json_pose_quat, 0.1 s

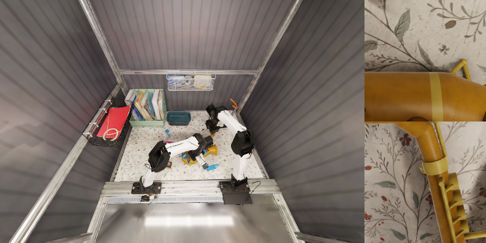R 384 -177 147, 4 5 -100, -95 -31 -5, 50. L 177 -36 101, -1 4 -100, -52 85 4, 30. Camera -125 54 897, 63 0 -77, -1 -100 -1
{"right": {"position": [0.384, -0.177, 0.147], "rotation": [0.032, -0.810, 0.586, 0.000], "gripper": 0.050}, "left": {"position": [0.177, -0.036, 0.101], "rotation": [0.001, -0.270, 0.963, 0.022], "gripper": 0.030}}

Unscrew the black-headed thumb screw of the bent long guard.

{"left": {"position": [0.180, -0.039, 0.106], "rotation": [0.004, -0.270, 0.963, -0.001]}}
